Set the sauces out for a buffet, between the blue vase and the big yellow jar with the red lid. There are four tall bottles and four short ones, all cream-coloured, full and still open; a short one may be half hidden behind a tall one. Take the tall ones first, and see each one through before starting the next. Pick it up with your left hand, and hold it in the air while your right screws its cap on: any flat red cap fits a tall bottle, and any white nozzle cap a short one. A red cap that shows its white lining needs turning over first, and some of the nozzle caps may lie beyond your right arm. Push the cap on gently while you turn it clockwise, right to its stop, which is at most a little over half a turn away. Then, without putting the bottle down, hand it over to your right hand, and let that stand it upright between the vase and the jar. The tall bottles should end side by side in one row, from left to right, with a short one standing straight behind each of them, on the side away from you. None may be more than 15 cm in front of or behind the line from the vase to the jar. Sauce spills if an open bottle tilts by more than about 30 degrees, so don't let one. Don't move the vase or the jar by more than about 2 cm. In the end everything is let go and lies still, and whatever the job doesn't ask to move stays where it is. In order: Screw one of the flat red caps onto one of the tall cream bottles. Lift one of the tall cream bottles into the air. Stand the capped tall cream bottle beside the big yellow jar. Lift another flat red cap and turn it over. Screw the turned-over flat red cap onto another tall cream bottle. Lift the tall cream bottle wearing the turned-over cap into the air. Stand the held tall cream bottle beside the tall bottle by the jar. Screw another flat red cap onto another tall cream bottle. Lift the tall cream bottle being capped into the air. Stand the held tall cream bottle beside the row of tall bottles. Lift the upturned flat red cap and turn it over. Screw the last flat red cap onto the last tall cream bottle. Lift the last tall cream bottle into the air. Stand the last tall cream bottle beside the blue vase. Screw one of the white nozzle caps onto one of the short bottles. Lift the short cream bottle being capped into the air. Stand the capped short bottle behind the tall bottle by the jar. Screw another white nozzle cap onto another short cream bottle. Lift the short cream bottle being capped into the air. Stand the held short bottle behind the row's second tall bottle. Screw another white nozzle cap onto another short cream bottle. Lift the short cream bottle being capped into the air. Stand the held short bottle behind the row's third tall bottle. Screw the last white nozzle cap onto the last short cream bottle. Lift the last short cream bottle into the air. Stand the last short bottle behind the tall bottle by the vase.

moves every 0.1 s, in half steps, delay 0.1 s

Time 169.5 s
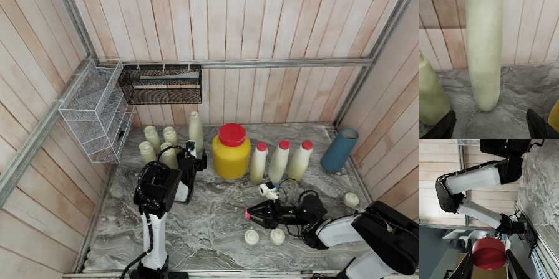C549 R520679325400495504495600502038 L473701411511515598599502489083

L503482512508498496500
L503480512508498496500
L503480512508498496500
L502482510508498498500
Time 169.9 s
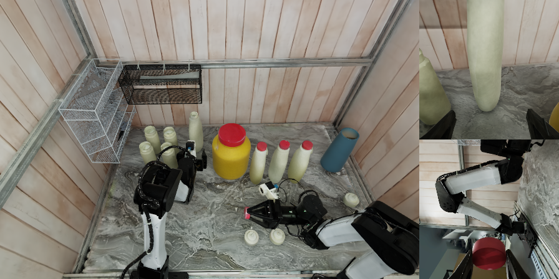C549 R520679325400495504495600502038 L473701412510514598599501490083

L502488506
L502494502
hold
hold
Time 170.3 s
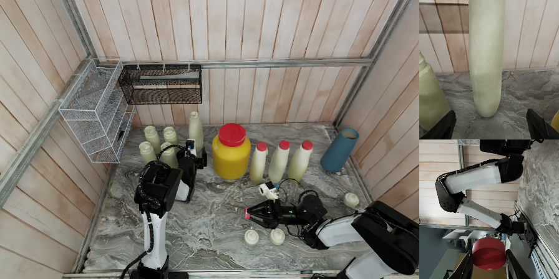C549 R520679325400495504495600502038 L473699413509512599600501491083

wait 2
L502502508
L503502516
L506504534502504500500
L506508548502508500500
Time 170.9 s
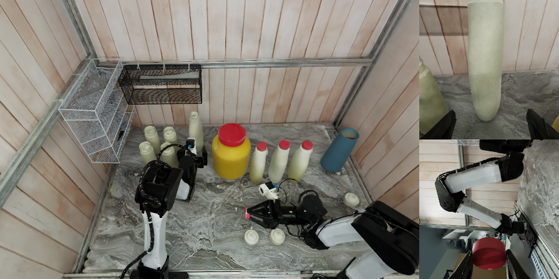C549 R520679325400495504495600502038 L473698415509510599600500491083

L507512560502512500500
L509512564500518502500
L503512564500522502500
L503514560498524504500
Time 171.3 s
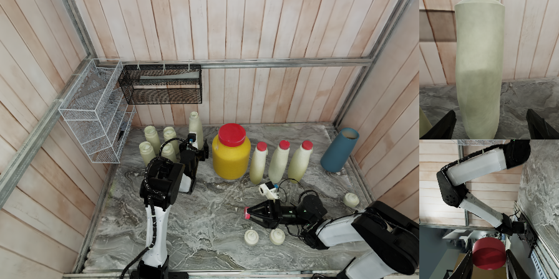C549 R520679325400495504495600502038 L475697426514504599599499486083

L504520550496524504500
L506522540496524504500
L507522526494520504500
L505520516494514506500
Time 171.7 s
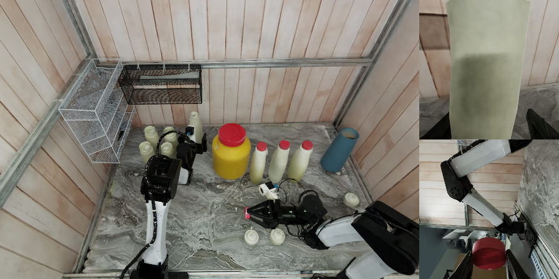C549 R520679325400495504495600502038 L475697434521501598598499479083

L502520506492510506500
L502518502494508506500
L500520500492506504500
L496520500494504504500
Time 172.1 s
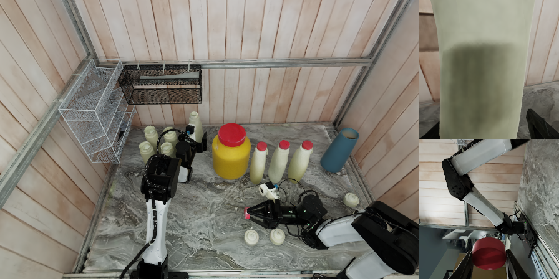C549 R520679325400495504495600502038 L476697435525501597597499475083

L496518500494504504500
L496518500494504504500
L496514502494502504500
L498510500
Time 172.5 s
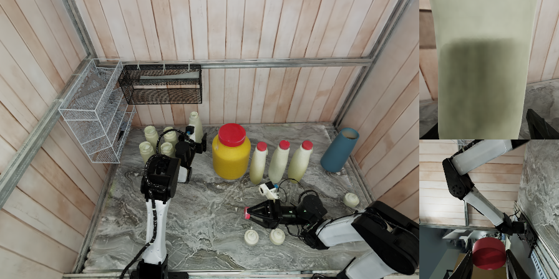C549 R520679325400495504495600502038 L475698435526503596597500474083

L500506500
hold
hold
hold
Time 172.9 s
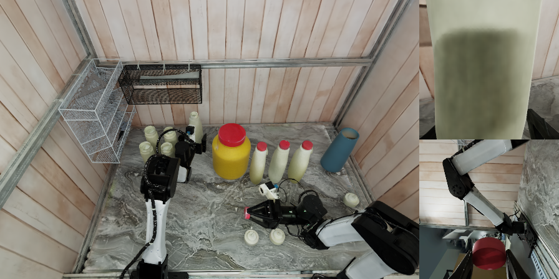C549 R520679325400495504495600502038 L475699435527505596596501473083

hold
L500498500500500500460
L500498500500500500460
L500498500500500500460
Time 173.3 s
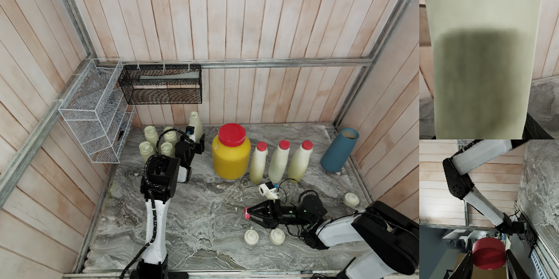C549 R520679325400495504495600502038 L475699435527505596596501473057

L502498500500500500460
L502498500500500500460
L500498500500500500460
L500498500500500500460
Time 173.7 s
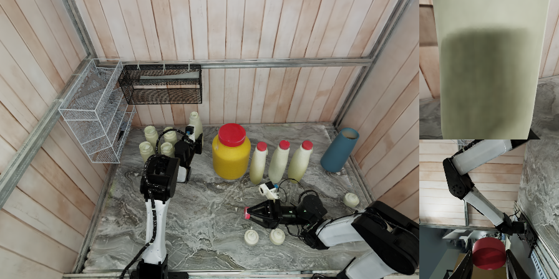C549 R520679325400495504495600502038 L475699435527505596596501473046

hold
L500450498518500495490
L498404498536500492490
L500378496540500490490
L500354494546500490490
L500346494548500490490
L498338494550500490490
L498338494550500490490
L500338492550500490490
L500338492550500490490
L500340492550500490490
L498340492550500490490
L498338494550500490490
L498340492550500490490
L500342492548500490490
L500338494546500490490
L500334496544500490490
L498306496546500492490
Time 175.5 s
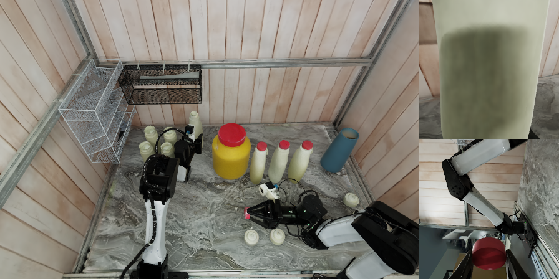C549 R520679325400495504495600502038 L475699435527508596596499473046

L498276496552500492490
L498264496558500491490
L500256496566500491490
L500276498566500491490
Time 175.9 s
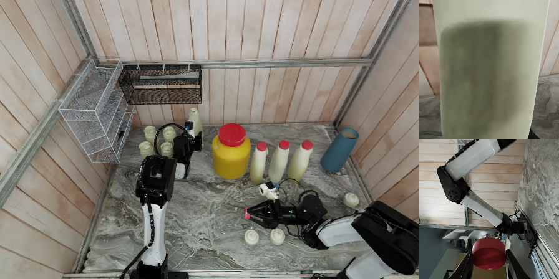C549 R520679325400495504495600502038 L474694434527512596596498473046

L502300500564500491490
L500318500560500491490
L500326502558500491490
L500324502560500491490
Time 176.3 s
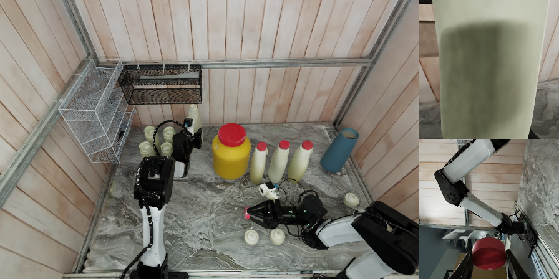C549 R520679325400495504495600502038 L474690434527511596596498473046

L500320502562500491490
L500320502562500491490
L500324500560500491490
L500342496556500493490
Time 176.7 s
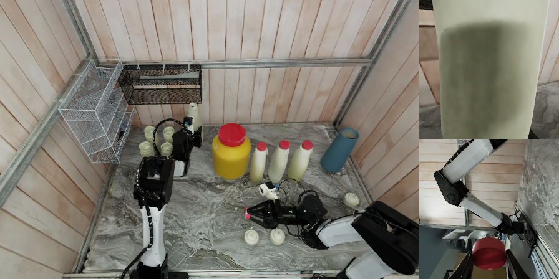C549 R520679325400495504495600502037 L475684435527506596596499473046

L500372492550500494490
L500410490542500494490
L500442492534500496490
L498460492528500497490
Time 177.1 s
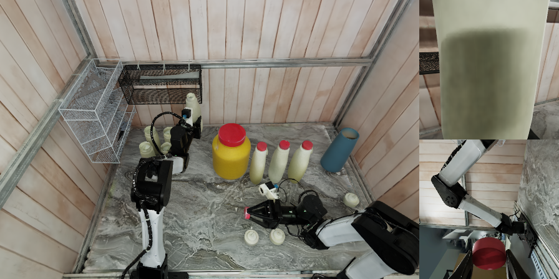C549 R520679325400495504495600502037 L475672436527496596596500473046

L498462492526500497490
L500462492526500497490
R498504510506504496490 L499454478530500497490
R497510518514506489490 L494446466534500496490
R492502540531514482490 L491452442532500496490
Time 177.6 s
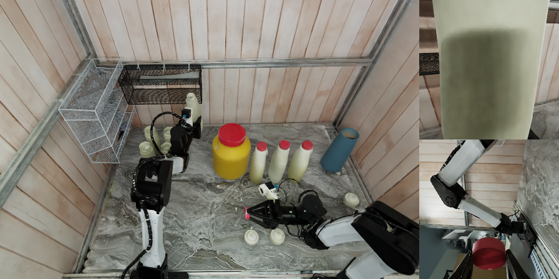C549 R520680326400497505497600502037 L475672435527495596596500473046

R489486559547518480490 L492452422530500497490
R485472573561522475490 L493446396524502501490
R486472579565524469490 L494424382526504503490
R490478583564524461490 L497396364534510504490
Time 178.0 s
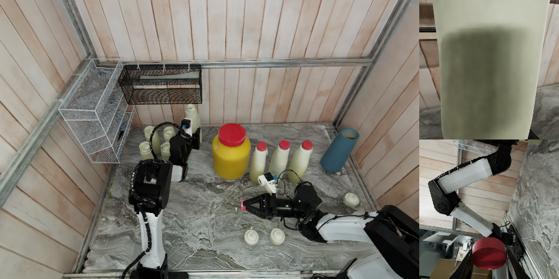C549 R517676333401502512505597524037 L473683426527504596596500473046

R492480582566524455490 L503384354538516506490
R498482578566520449490 L509406345534528508490
R504482574565518443490 L516438341529538513490
R513480565567514439490 L526480341521552515490
